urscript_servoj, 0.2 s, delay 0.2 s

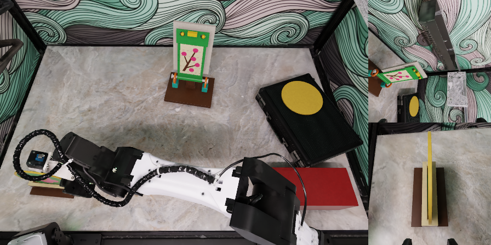R joints 72 126 101 -15 -11 -8, 162 279 140, 6 77 -63, 100 -8 0, 29. L joints 16 69 92 -46 45 -58, 321 270 453, 82 -51 -26, 8 -35 93, 73. Camera 11 -5 708, 47 -1 -88, 0 -100 1
servoj([1.2514, 2.1939, 1.7621, -0.2650, -0.1856, -0.1445]) # right
rq_move(178) # right
servoj([0.2848, 1.1996, 1.5974, -0.7973, 0.7918, -1.0200]) # left
rq_move(59) # left

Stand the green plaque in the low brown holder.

servoj([1.2487, 2.1768, 1.7520, -0.2509, -0.1952, -0.1449]) # right
rq_move(176) # right
rq_move(57) # left
